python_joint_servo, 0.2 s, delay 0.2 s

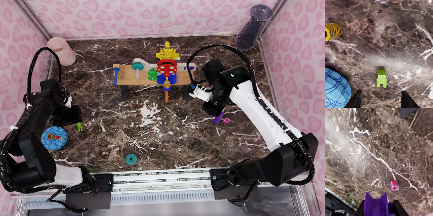R joints 21 90 79 -78 1 -33, 258 -208 153, 0 0 -100, 81 -58 0, 35. L joints 15 92 58 -55 -1 3, 262 373 56, 0 1 -100, 22 -98 -1, 49. Camera 5 -2 879, 34 -1 -94, -4 -100 0
right.servo_j([0.367, 1.564, 1.376, -1.358, 0.022, -0.583])
right.gripper.move(0.035)
left.servo_j([0.267, 1.614, 1.019, -0.960, -0.011, 0.044])
left.gripper.move(0.049)

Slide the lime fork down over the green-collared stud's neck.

right.gripper.move(0.021)
left.servo_j([0.264, 1.617, 1.009, -0.952, -0.013, 0.040])
left.gripper.move(0.047)
